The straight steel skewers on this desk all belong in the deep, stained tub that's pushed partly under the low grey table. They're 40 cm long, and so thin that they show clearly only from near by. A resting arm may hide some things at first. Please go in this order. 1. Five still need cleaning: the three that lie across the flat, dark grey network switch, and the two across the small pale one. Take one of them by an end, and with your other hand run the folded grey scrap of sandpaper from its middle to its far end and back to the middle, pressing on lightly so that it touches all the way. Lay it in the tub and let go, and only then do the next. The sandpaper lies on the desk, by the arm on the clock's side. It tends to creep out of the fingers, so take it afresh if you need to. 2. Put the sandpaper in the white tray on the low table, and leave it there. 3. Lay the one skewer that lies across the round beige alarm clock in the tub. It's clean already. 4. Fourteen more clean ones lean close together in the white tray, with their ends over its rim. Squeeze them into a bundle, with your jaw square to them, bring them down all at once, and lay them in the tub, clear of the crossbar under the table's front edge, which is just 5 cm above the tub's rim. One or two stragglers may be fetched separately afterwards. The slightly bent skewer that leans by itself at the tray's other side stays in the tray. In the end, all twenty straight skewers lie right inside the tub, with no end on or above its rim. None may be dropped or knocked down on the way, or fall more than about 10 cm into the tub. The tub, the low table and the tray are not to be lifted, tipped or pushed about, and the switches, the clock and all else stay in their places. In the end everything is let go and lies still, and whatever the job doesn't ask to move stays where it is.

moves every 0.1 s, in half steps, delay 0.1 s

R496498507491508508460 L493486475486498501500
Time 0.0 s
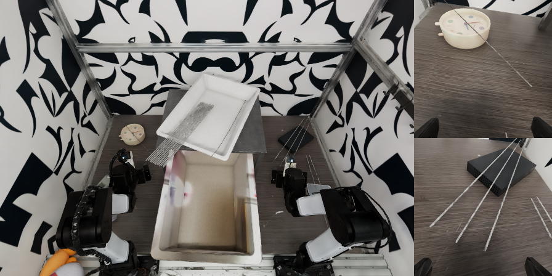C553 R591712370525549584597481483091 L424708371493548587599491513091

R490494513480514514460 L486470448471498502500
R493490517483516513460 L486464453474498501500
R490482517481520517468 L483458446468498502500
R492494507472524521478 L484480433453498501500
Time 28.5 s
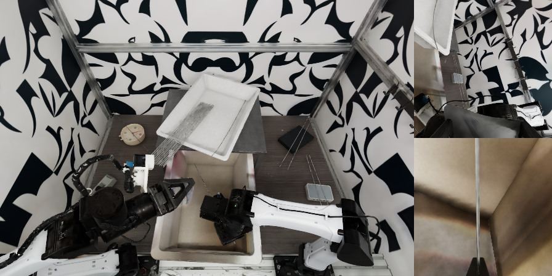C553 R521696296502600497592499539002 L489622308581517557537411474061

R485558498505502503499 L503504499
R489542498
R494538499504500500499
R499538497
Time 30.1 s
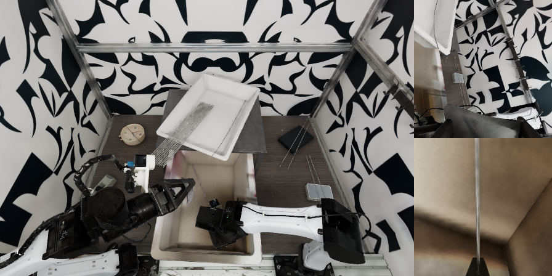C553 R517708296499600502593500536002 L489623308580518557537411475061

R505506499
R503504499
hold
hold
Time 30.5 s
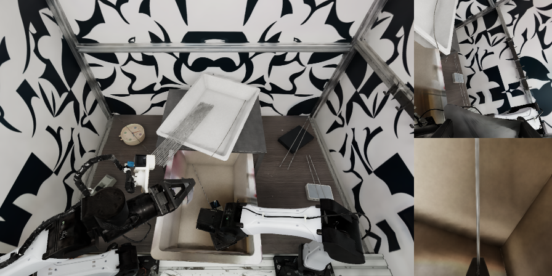C553 R518709296499600503593500536002 L489623308580518557537411475061

hold
hold
hold
R500500500498500499520
R500500500498500499520
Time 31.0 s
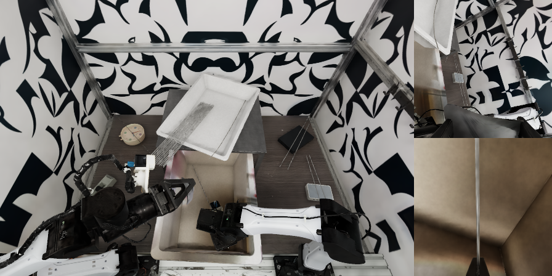C553 R518709296500600503593499537006 L489623308580518557537411475061

R500500500498500499515
hold
hold
hold
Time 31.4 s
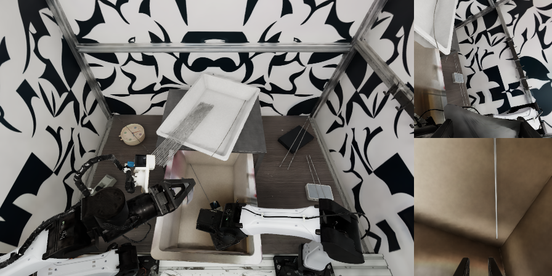C553 R518709296500600502593499537020 L489623308581518557537411475061

R507450500505496503500
R514404499509492505500
R521362503513490510500
R526336506518488513500
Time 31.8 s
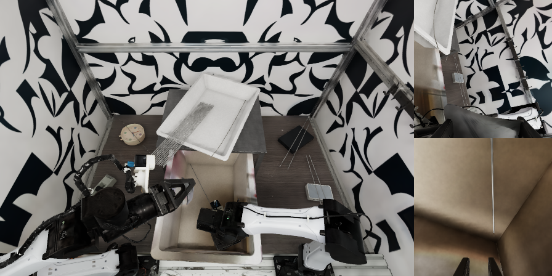C553 R518700296498600504592500539020 L489623308581518557537411475061

R554350522518496508500
R581372536518502501500
R596412546514510496500
R598438555512516495500
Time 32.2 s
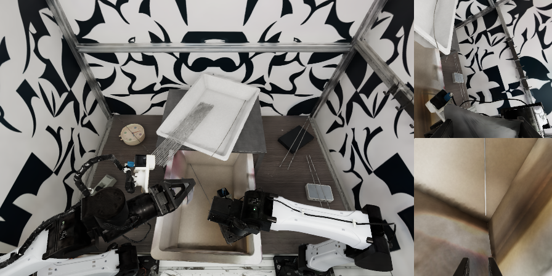C553 R526679300492599512592502540020 L489623308581518557537411475061

R592454553511518497500
R563468534507512500500
R564474530509512501500
R572480528509514501500
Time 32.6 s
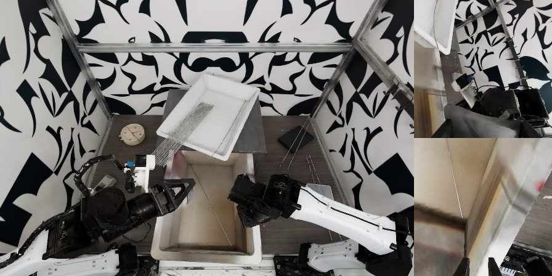C553 R537674307495599516595500531020 L489623308581518557537411475061

R585482533509520501500
R569488524507516500500
R568494523507516500500
R572500528505518499500
